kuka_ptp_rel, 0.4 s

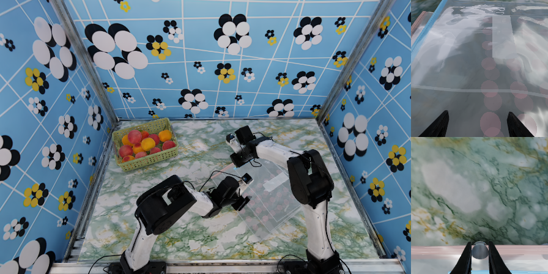R joints 25 126 92 -31 -4 -8, 458 -81 20, 33 23 -92, 56 -83 -1, 19. L joints -53 119 53 30 1 1, 299 -98 17, 47 -67 -58, -82 -57 0, 68. Camera -108 61 884, 64 0 -77, -1 -100 -1

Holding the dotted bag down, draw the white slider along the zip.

R: PTP_REL {A1 -3.40, A2 1.32, A3 2.23, A4 -1.19, A5 -1.40, A6 -3.12}
R: GRIP(8.1)
L: PTP_REL {A1 0.09, A2 -0.07, A3 -0.16, A4 0.09, A5 0.07, A6 0.05}
L: GRIP(67.8)
